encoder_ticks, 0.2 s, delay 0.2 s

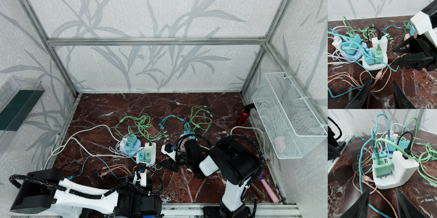R joints 32 104 22 54 -44 -17, 238 -19 57, 17 93 -32, 98 -20 -5, 48. L joints -88 84 39 -26 -60 -68, 148 49 104, 87 -15 -47, -17 -99 -1, 40. Camera -130 -42 889, 64 1 -77, 0 -100 -1
2413,3226,2303,2666,1545,1860,48,1042,2999,2493,1747,1367,1272,40

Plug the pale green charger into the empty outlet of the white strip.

2394,3182,2302,2665,1504,1841,47,1042,2999,2493,1747,1367,1272,40
